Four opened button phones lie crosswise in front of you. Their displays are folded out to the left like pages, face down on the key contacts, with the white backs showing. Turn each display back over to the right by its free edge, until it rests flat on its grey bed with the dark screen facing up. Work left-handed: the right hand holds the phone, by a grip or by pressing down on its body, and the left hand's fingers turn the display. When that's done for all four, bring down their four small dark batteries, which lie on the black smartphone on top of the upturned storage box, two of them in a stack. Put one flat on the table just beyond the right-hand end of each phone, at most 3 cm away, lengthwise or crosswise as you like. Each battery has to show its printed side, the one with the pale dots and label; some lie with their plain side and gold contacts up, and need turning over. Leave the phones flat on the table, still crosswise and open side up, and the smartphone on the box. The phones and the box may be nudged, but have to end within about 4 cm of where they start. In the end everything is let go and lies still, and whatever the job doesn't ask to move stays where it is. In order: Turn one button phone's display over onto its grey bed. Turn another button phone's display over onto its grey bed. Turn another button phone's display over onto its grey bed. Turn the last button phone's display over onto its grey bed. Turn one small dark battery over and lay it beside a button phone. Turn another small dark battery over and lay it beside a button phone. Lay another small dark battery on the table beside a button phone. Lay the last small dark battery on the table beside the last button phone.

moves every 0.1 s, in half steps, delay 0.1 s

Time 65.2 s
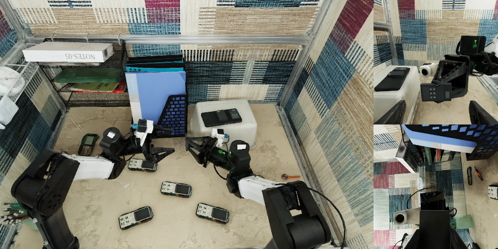C550 R506663362414499551493599490034 L495659360599490511511497401075

R492472500513500505500
R496478501510500502500
R499486501506500500500
R500492503
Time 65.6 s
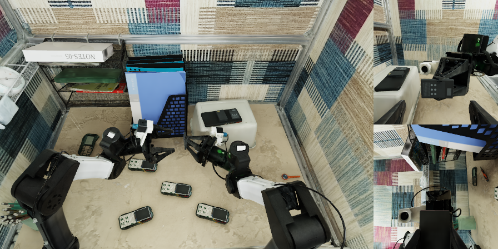C550 R505661362414496550492599494034 L495659360599490511511497401075

R500492503
R500492503
R500492503
R499494501
R499496501
hold
